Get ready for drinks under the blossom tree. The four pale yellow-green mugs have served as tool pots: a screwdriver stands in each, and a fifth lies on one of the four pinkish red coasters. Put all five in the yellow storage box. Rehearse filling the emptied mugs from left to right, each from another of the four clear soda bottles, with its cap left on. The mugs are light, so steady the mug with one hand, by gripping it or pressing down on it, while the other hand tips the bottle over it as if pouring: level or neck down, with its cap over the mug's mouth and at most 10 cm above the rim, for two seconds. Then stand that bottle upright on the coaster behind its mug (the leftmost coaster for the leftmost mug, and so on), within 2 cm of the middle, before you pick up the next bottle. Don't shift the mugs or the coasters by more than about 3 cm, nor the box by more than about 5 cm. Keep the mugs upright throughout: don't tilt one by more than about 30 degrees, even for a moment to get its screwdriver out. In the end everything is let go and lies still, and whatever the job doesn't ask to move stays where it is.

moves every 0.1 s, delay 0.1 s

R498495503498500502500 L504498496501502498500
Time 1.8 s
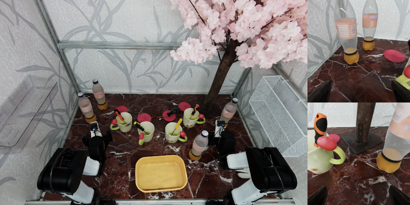C548 R590704382504540591600498497094 L426695373465521591594505534095

R496491506495500504500 L507497492501505496500
R493480511491500507500 L517495489502509492500
R489467518490500510500 L525493490502513488500
R485463518486501512500 L533495495501515485500
R482470513480502513500 L539499498498517484500
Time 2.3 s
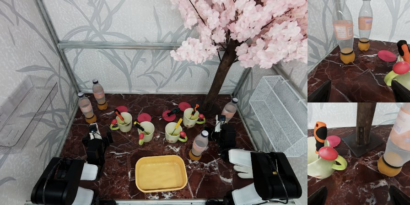C548 R589698386502547588600503496094 L429692370473520594596498528095

R480480510475506512500 L542503499496517484500
R480484509473510511500 L542502499495517483500
R480491512474515507500 L541498500496517483494
R483500512475520504500 L541493501496517483494
R485506509478524499484 L542490503496516483483
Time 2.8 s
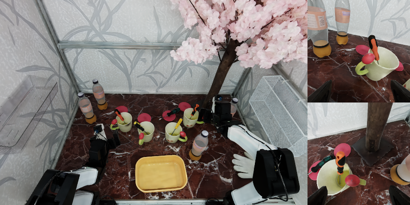C548 R580684397500564577598514488094 L444693369497526597598480508091

R486504508482527496484 L543488503496516483486
R487500508487528493479 L542489502495516483479
R488497509491530491487 L541488500495516483487
R489495508494530489487 L541486498495516482491
R491495506496529489494 L540484498495515483500
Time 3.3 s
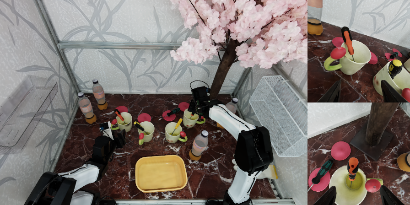C548 R568684405521576561592506461066 L458691369521530593592461492063

R498496499497524490500 L530485498497512487500
R502497497499521490500 L526486502497509489500
R504498497500519490500 L523487504498508491500
R502498501501517490500 L523487506498507492500
R500499501501515490500 L520489506499506493500
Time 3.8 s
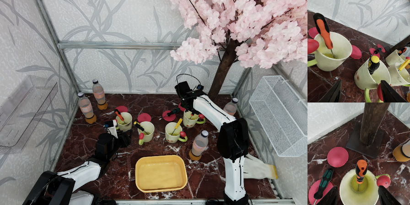C548 R562684409541575553580498440061 L468689368537531587584448483062

R503499497500511492500 L514491505499504495500
R507499496500508493500 L510492506500503496500
R510499497500506494500 L509491508501502497500
R510500501501505494500 L509491509502502497500
R509502504501504494500 L509490510503502497500
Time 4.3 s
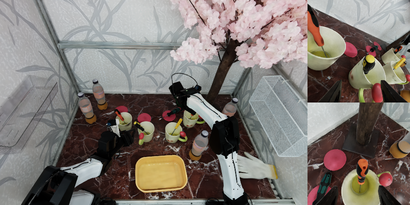C548 R562686410549573549574495433061 L472691369542533585581444482062

R509503504501504495500 L509487511504502497500
R508500503501503495500 L508484510505501497500
R506497503502503496500 L507482508505501497500
R506494503502503496500 L506482507505501497500
R506494503502503496500 L505484507505500498500
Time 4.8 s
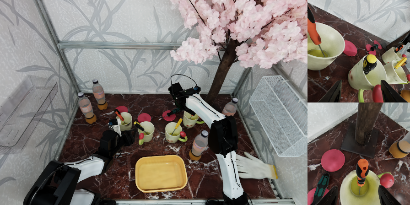C548 R562688410551572547573493432061 L473692370543534584581444482062

R506495502502502496500 L505484507505500498500
R507496500501502496500 L504484507505500498500
R506498500500502497500 L503486506504500498500
R505499500 L501492504
R503500500 L500497501
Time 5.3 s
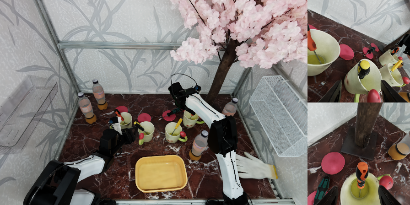C548 R563687411553570548572493431061 L475688372544530585579443479062

hold
hold
hold
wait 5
R504505503500502500500 L504501506501500501500
R509509506500504500500 L508502512
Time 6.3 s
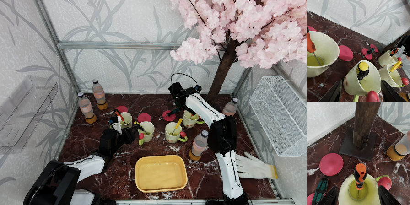C548 R564686411554570547571492430061 L475688372544529585579443479062

R515515510500505500500 L513503519502500502500
R521519511500506499500 L515502524503499502500
R519516511501504499500 L512500522504499502500
R514512511502502500500 L509499519504498501500
R508509509 L505498514504498501500
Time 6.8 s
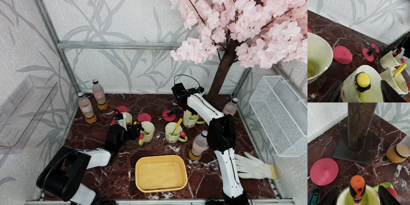C548 R570692415557570543567491426061 L480691379544531584580444479062

R505509506 L504499511503499501500
R502509503 L502499507
R502508501 L501499504
R502508500 L500499502
R502509499
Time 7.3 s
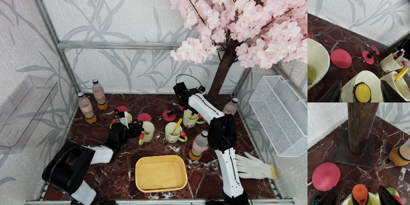C548 R571692417557569545566494425061 L481691382543530585580444479062

R502508499
R502508499
R501506499498499499480 L500500500501500501480
R501503500499500499480 L500500500500500500480
R500502500500500500490 L500500500500500500489
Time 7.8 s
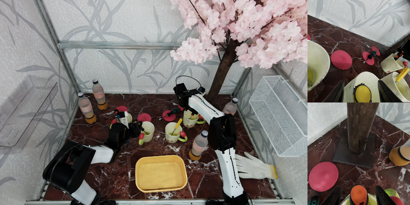C548 R571694417557569544567492426047 L481690383543529586581445478048

hold
hold
hold
R500498500500500500460 L500500500500500500460
R500498500500500500460 L500501500500500500460
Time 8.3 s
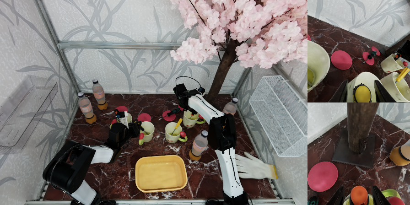C548 R571695417557569544567492426034 L481690383543529586581445478034

R500498500500500500476 L500501500500500500476
R500498500500500500476 L500501500499500500476
R500498500500500500476 L500500500500500500476
R500492501 L499494500
R501487502 L499488501
R501476504501500500490 L497477502
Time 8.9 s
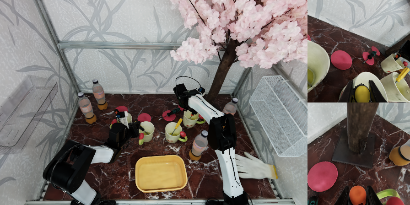C548 R571695417557569544567492426026 L481690383543529586581445478025

R502468504502500500490 L496467502
R504462503504500500490 L494459500
R506460501504500500490 L493459499
R507458500505500500490 L490464497497500501490
R507452501508500500490 L489468495496500502490
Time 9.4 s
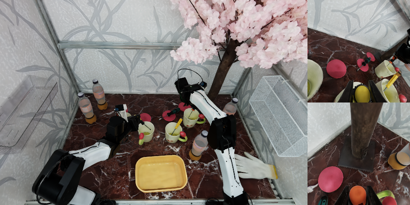C548 R572684419556568547567496426026 L481675384543525587580445477025

R506455500509500500490 L491475493495501502490
R506457498509500500490 L492481492495501502490
R504461498509500501490 L494492494495501501490
R504462498509501501490 L495499495496501501490
R504465498508501501490 L496502496497501501490
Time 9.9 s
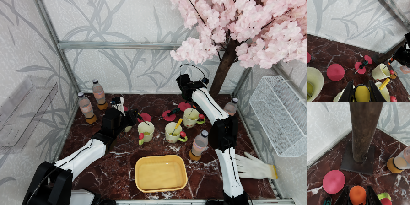C548 R573678420556567549567498426026 L478666384542527587581445478025

R503469498507501501490 L497499497
R503470498507501501490 L497496497
R503472498507501501490 L497495498
R503475498506501501490 L497494498
R502479498505500501490 L499494499
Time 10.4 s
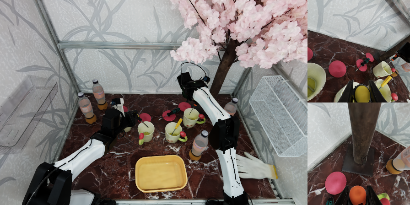C548 R573674420556565551567500426026 L478667383542530586581445479025

R501488500503500501490 L500495499
L501498500
R499506502
R499508502
R499508501
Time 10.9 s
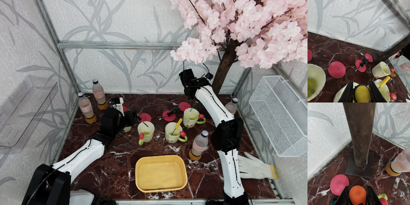C548 R574668419556563554567505426026 L478666383543529586581445478025

R499508501
R499508501
R499507501
R499507501
R499506501
R499506501
R499505501
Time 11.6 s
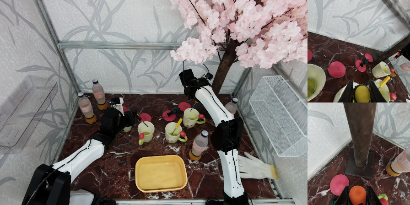C548 R574668419556563554567505426026 L478666383543529586581445478025

R499505501
R499505501
R499505500 L501492500500501501490
R499504500 L503484500499501502490
R499504500 L510474498497503508490
R499502501 L516470494495505514490
R499502501 L523478485492508519490
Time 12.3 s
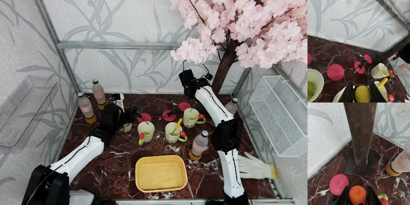C548 R574669419556563554567504426026 L479658384543530585582448477025

L525494477488509523490
L524517470484508526490
R500497500 L523531467482508527490
R500496500 L521541465481507528490
R500496500 L518544465482507527490
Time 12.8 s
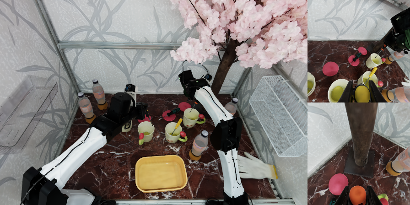C548 R574671420556564553567503426026 L493648376547545576587464467025

R500497500 L515542465485507526490
R500496500 L513540465487507526490
R500497500 L512538465489508526490
R500497500 L512536465490509526490
L510536465491510526490
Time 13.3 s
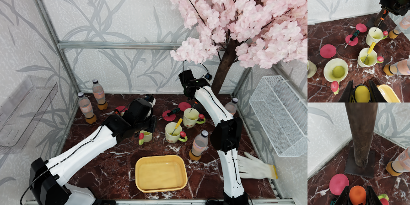C548 R574670420556564553567504426026 L504657362542567562589483458025

L508536466492510527490
L508537466494510526490
L507537467496510526490
L507538468499510524490
L507536470501509522490
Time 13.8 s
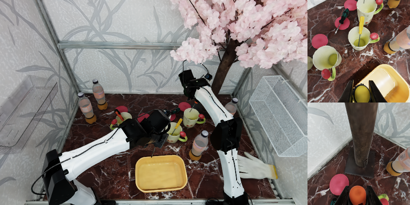C548 R574670420556564554567504426026 L513667348533580550582502443025

L507536472504508520490
L506539473505508520490
L504543473505507520490
L504545474506507520490
L505544475506508521490
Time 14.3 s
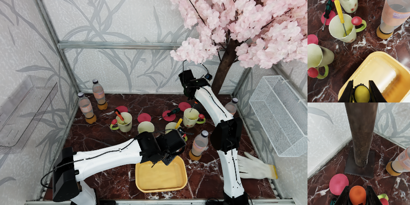C548 R574670420556564553567504426026 L520676335526583549570518431025

L505543476506509522490
L504542480503510524490
L501539483501511526490
L498533487498511528490
L496528489496511528490
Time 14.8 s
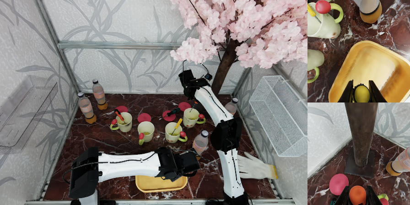C548 R574670420556564553567504426026 L527690325515587547552533422025

L492527490493511529490
L487530489491510531490
L483534487488510532490
L479536486486510532490
L477529488489507526490
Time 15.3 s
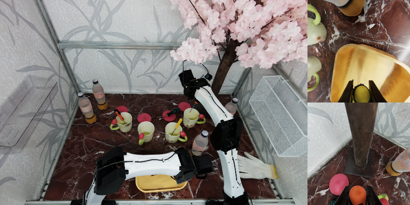C548 R574670420556564553567504426026 L533698323498592539533537413025

L476526491491505521490
L477522493494503517490
L480522494495502514490
L481522495496501513490
L482520496496501512490
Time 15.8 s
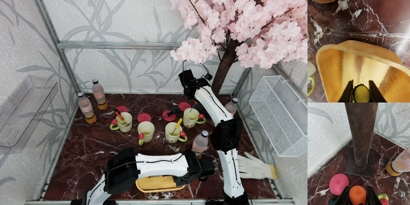C548 R574670420556564553567504426026 L531705321488594532522534408025

L482520497497500511490
L482521498497500511490
L481522498498499510490
L480523499498499510490
L479521499498499510490
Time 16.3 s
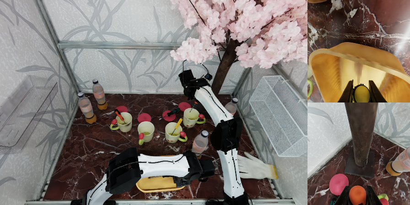C548 R574670420556564553567504426026 L532707321488594531520533408025

L480518498498499510490
L480516499498499510490
L480516498498499510490
L479516498498499511490
L478516498498498511490
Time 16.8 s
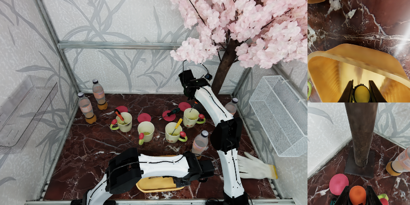C548 R574670420556564553567504426026 L532708321488594531520533408025

L480514498498498510490
L484508499499499508490
L491502499499499504490
L496498500
L498499500
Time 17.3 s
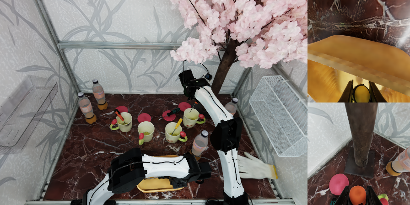C548 R574670420556564553567504426026 L527712320480593529517533407025

hold
hold
hold
L501499500500500500518
L501499500500500500518
L501499500500500500516
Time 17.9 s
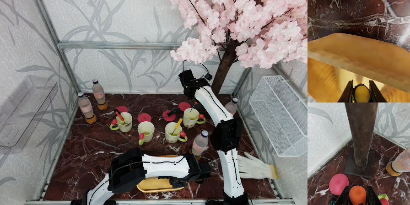C548 R574670420556564553567504426026 L526712320479593529518533407034

hold
L502499500
L502499500
L503491501
L504484503
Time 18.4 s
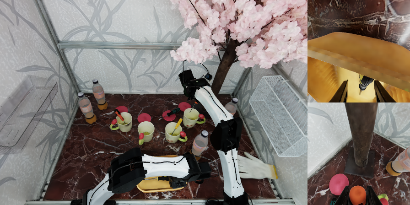C548 R574670420556564553567504426026 L526712320478593529517533407042

L504471503502501500500
L501463504503502501500
L486465499509505505500
L473468496515508508500
L461475494520511510500
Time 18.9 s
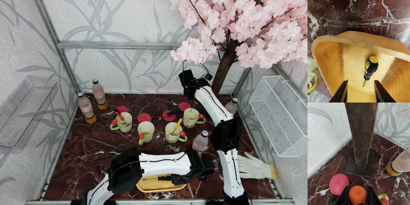C548 R574670420556564553567504426026 L526704321477592532516536408042

L458477492523513509500
L458480498525514507500
L460483505525514506500
L463484514523513504500
L467483520521512502500
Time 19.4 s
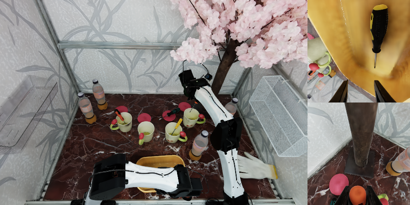C548 R574670420556564553567504426026 L507700317470578555493556417042

L473481528514510502500
L478479533508509503500
L484478539502506503500
L484479542497504505500
L487480542494504505500
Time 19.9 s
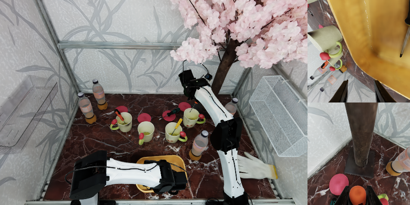C548 R574670420556564553567504426026 L495695327469571563485562423042

L489480540491505504500
L493478539490506501505
L494477537490506500505
L493479537490507500506
L491481536490508501500
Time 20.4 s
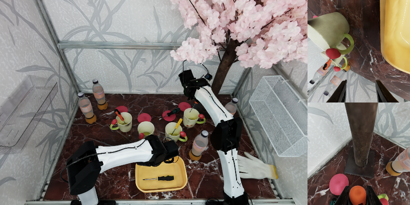C548 R574670420556564553567504426026 L487689343463576553483551416047

L489484536490509502505
L488486536491509503500
L488488537491510504505
L488491537490510505500
L487493537490510505505
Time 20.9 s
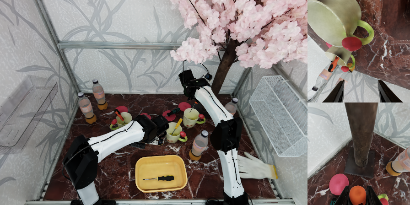C548 R574670420556564553567504426026 L479684358462581545479540411054

L486492537490510505500
L485491536490510505500
L485491536490510504500
L484491536491510503500
L483492535491510503500
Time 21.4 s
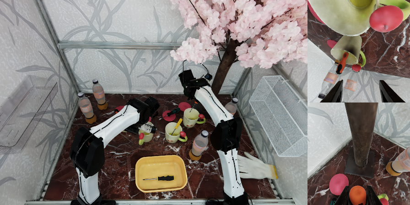C548 R574670420556564553567504426026 L471681374460584537473528408058

L483492535491511502500
L484492535492511502500
L483493535492512501500
L484494532493512501500
L489496522494510501500
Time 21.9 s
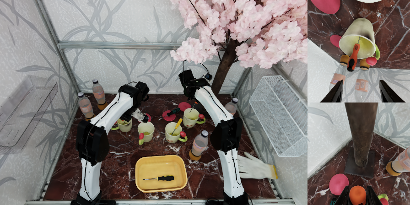C548 R574670420556564553567504426026 L462678388461586532466520408058

L491499518494510501500
L494502515495509500500
L494503517496508500500
L493503515496507500500
L496502513497506500500
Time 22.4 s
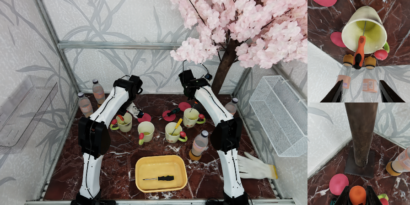C548 R574670420556564553567504426026 L456678395462588530460513409058

L498503509497505500500
L499504507497504499500
L499506506497504499500
L498507507497503499500
L498507507498503500500
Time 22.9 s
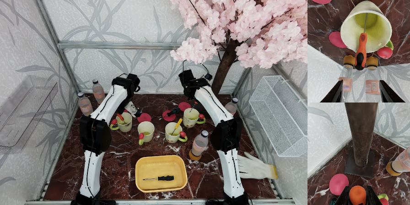C548 R574670420556564553567504426026 L454679398463589527457509410058

L500505507498503500500
L501503505499503499500
L502501505
L502500504
L502500504
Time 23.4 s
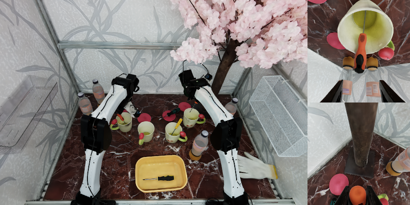C548 R574670420556564553567504426026 L453681399463589525456507410058

L503500504
L502500504
L502499504
L501500503
L501500503
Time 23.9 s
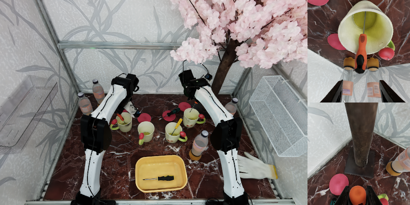C548 R574670420556564553567504426026 L454681399464590525455507411058

hold
hold
hold
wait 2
R498492497498498499490 L497505501498500500500
R495485495497496498490 L493510503496500500500
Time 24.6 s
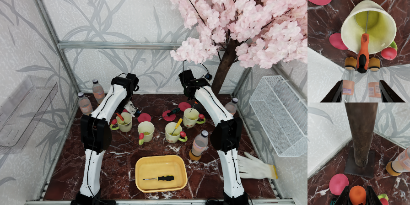C548 R574670420556564553567504426026 L454681400464590526455508411058

R488480488492490497490 L489518505493501499500
R481486480486484494490 L486523505491501499500
R473497473480479493490 L488523503491501499500
R468500468477476493490 L491521500491502499500
R467496465479475494490 L496515498493502500500
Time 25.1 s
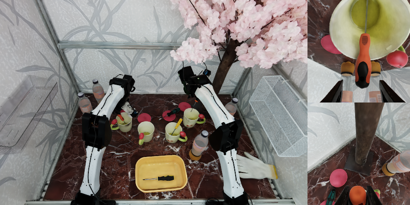C548 R569663416552566555576494435026 L449689403465592519456501410058

R468490464481475495490 L498511497495502500500
R468490462482475496490 L498506497497502500500
R467496461482474496490 L498505497
R465505461481475496490 L498505497
R464511461480475496490 L498504496
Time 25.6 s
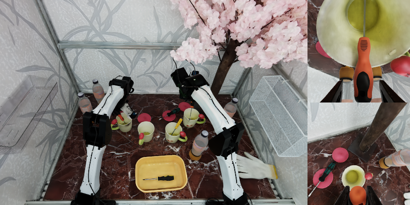C548 R557660404540574554590479462026 L447693403466593516454498411058

R464513463481476497490 L500502496
R465516462481476497490 L500501496
R467517461482477497490 L500501496
R467516460483477497490 L500501495
R468516460484477497490 L500500496498500500483
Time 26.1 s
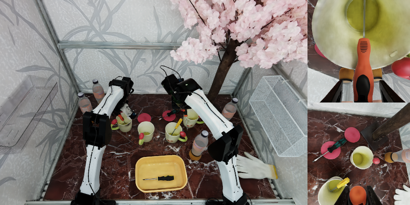C548 R543664392530582549595469493026 L447694403466593515454498411058

R469517460484477497490 L500499497499500500483
R471519460485478497490 L500497498500500500460
R472520459485478497490 L500497498500500500460
R473520459486478497490 L500497498500500500472
R472519460487478498490 L500497498500500500476
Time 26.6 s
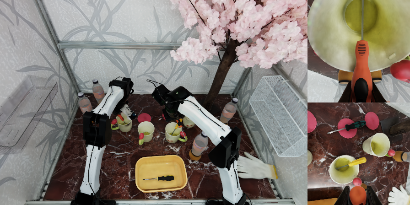C548 R532671378523588541591465524026 L447695402466593515454497411025

R473518460487478499490 L500497498500500500476
R474518459487478499490 L500497498500500500476
R475518458487478499490 L499491499
R476518457487478499490 L498486500502500500490
R477519456487478499490 L497474503505500499490
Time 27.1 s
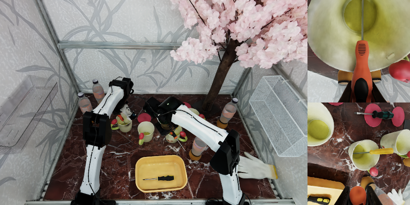C548 R523678363518592534579466551026 L447695402466593514454496411025

R478519456487478499490 L496465506507500499490
R479520456487477498490 L495454507511500499490
R479520456487477498490 L494448506513500499490
R479522457486475498490 L493449504513500499490
R479524458485474498490 L492448505514499500490
